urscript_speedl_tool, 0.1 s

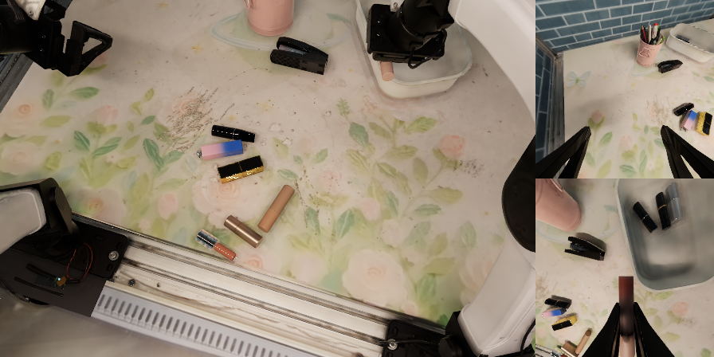R 178 555 454, -8 94 33, 99 10 -3, 17. L -273 507 464, 48 63 61, 80 -1 -61, 92. Camera 694, 0 91 40, 100 0 0

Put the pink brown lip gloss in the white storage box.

speedl(in_tool([0.181, 0.192, 0.119, 0.39, 0.15, -0.50]), a=5) # right
rq_move(255) # right
speedl(in_tool([0.000, 0.000, 0.000, 0.00, 0.00, 0.00]), a=5) # left
rq_move(3) # left
